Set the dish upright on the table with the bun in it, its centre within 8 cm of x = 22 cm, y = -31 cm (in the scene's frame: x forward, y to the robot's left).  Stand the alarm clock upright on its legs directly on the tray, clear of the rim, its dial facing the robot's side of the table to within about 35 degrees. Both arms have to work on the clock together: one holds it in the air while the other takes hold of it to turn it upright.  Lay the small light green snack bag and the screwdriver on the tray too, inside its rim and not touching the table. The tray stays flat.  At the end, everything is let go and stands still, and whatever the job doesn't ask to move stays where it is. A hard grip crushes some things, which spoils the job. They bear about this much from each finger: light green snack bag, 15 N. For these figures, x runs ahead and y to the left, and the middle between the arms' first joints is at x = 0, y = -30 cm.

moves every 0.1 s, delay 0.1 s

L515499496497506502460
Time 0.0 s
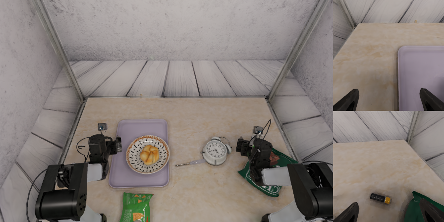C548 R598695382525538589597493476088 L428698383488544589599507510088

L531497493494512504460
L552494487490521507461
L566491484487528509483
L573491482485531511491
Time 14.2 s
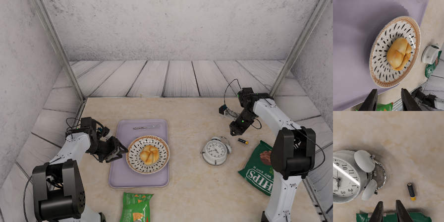C548 R578693390488599509572502570020 L452692358559578523573437527034

R490540508 L502548507
R493534511503502500500 L507541510
R496526510504502500500 L511528513503501501500
R498521509504502500500 L514520512
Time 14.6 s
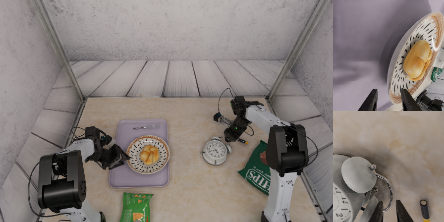C548 R574706391488599507571504571020 L453706359559578523572437529034

R498514506503502500500 L510513509
R499508505 L505510504
R499505503 L502509501
R500504501 L502509498
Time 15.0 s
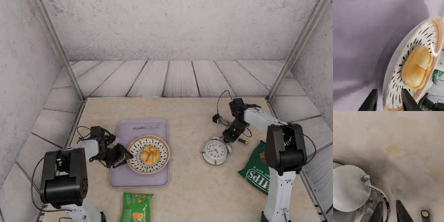C548 R574709392487599510571502571020 L455707361559577525572436526034

R500504500 L501510497
R500504499 L501510497497500501500
R500504499500501500480 L501509496497500501466
R500503499500501500480 L501505498498500501466
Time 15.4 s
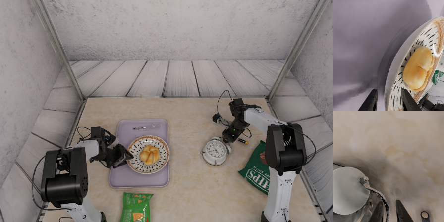C548 R574709392487599510572502570007 L456709361559577524572436528016

R501501500500501499493 L500502499500500501485
R502501498499500499495 L499501500499500501494
R502501498499500499495 L499501499499500501494
R502500498499500499495 L499501499499499501494
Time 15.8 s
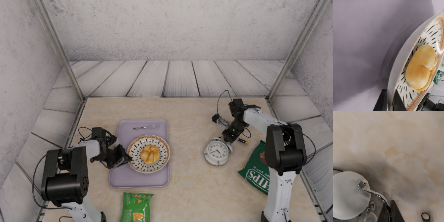C548 R574709393487599511572502570005 L456709361559577524573436526007

R501499498
R501499499
R501498499 L499501499
R501498500
R501498500
R501498500
R501498500
R501498500
R501498500
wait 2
R500483500
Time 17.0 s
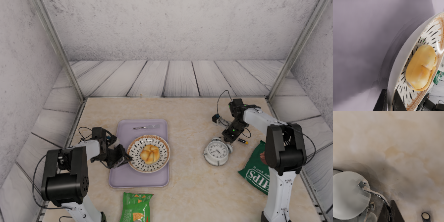C548 R574709392487599510572502570005 L456709361559577524572436526007

R500467500
R493452501503496502495 L499485499
R484442502507492505495 L499470499500500499494
R467440500512483508495 L500452499
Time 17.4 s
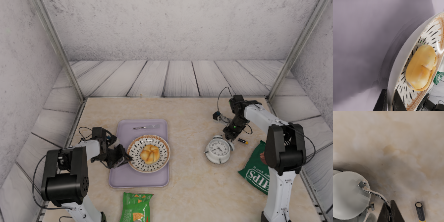C548 R574703393490599509571501570005 L456709361558578524573437527007

R452436498518475511495 L502438501502501496494
R441433499522469514495 L518432497506500493494
R436433501524466517495 L535430494510498490494
R437436502525464517495 L554440486511495489494
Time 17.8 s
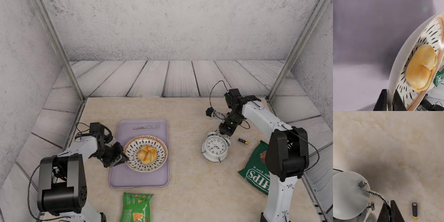C548 R562690391483597516555496584005 L454700357551584520576446536007

R437437505526464518495 L569453478510494488494
R436434507527464518495 L571467474508491488494
R434428507529463519495 L568471480509488489494
R435426506529464520495 L564469492512486489494
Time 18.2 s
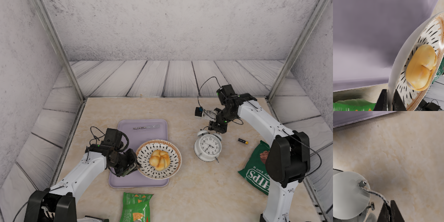C548 R543679391464591522521485597005 L474695340547585521574448542007

R438426504528465520495 L563466500515484488494
R448433503524471518495 L564466504516484486494
R457441503521475516495 L566467504517484485494
R471458502515483513495 L569469503517483484494
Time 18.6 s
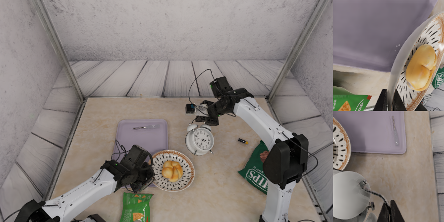C548 R530666391449582525499469595005 L487697331541588526573452549007

R481472501510489511495 L574469502517482483494
R487481502507493509495 L572476504515483482494
R489482503506495508495 L567481507514483481494
R489482503506495508495 L555486516514486480494
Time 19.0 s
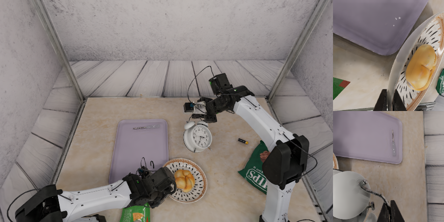C548 R527662391444579525492464593005 L501702321534588532570453554007

R489482503506496508495 L546492523514489479494
R490483503505497508495 L536497522512494481494
R493485503504498506495 L528501519510497485494
R496488501503499504495 L523500514508500488494
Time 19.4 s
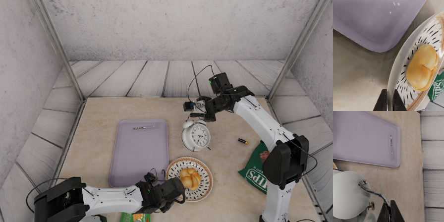C548 R524660392439575526491461591005 L509708324538582543559443557007

R499491500 L520501510507501491494
R501493500 L516503507505502493494
R501494499 L514505505504503494494
R502495499 L512503503502503495494
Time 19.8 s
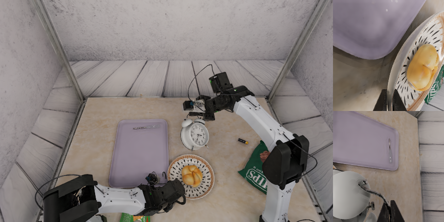C548 R524659392437573526491460591005 L511710326540578548555437556007

R502495499 L511501501501504496494
R502496499 L509501499500504498494
R502497499 L508501499500505498494
L507501498500505499522
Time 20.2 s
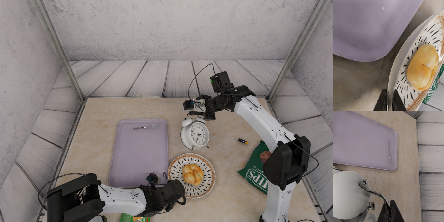C548 R524657392437573527491458591005 L512711327541576549553436555007

R501502500 L507501498500505499522
R501503500 L506501498499504500517
R501502500 L504499499500503499500
R501502500 L504496501
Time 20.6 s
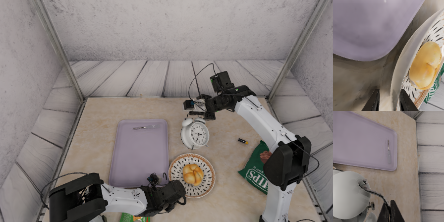C548 R524657392437573527491458590005 L513712326543577547554436555028

R501502500 L503496502
R500502500 L494487495
R501502500 L487477488
R501502500 L480467481
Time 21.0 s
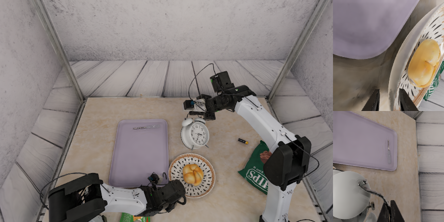C548 R524657392437573527491458591005 L513709325545576547553435554028

R501502500 L475466476
R500502500 L470470479500500504500
R501502500 L467472485501501506500
R501502501 L474470507505508505500
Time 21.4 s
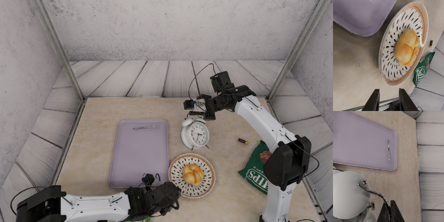C548 R524657392437573527491459591005 L508696319550573546552431550028

R501502501 L483466527510515503500
L493462542514522501500
L503458543516530499500
L511452543518537497540
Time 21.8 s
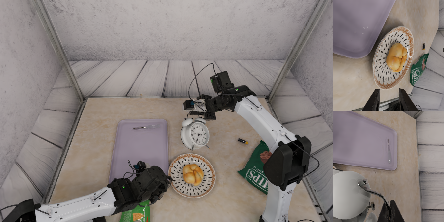C548 R524657392437573527491459591005 L500687331553570548558429539028

L516446545520540494540
L519444545522543493540
L519442544523544492522
L519443540523543492514
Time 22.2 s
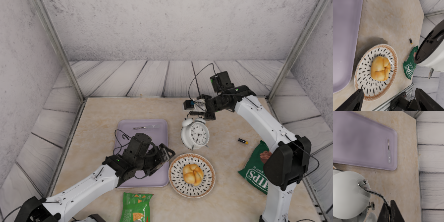C548 R524657392437573527491459591005 L500674351568561540563423508086

L516447535521541492500
L513458522517535494500
L510468512513529495500
L507480498507520496500
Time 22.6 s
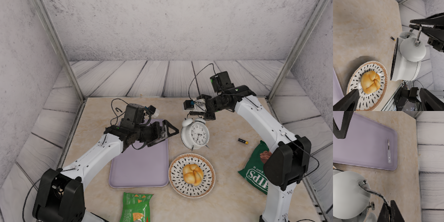C548 R524657392437573527491459591005 L502662366582551527557422475088

L506487493503513497500
L504492491501508498500
L504492494500505498500
L503491497501503498500
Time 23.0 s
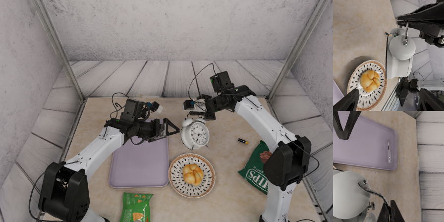C548 R524657392437573527491459591005 L503661364584550520554422468088

L503491498501502498500
L503492499
L502495499
L501497499
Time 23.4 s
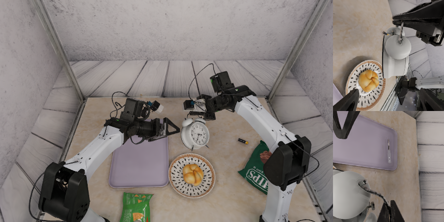C548 R524657392437573527491459591005 L503659364586548519552421466088

hold
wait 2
L512504502501500501500
L523509505502500502500
L532513509503500503500
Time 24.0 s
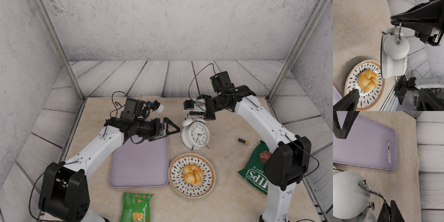C548 R524657392437573527491459591005 L505660364586548518551421465088

L535515513503499504500
L531513516504497503500
L528511516504495501500
L524507514503495500500
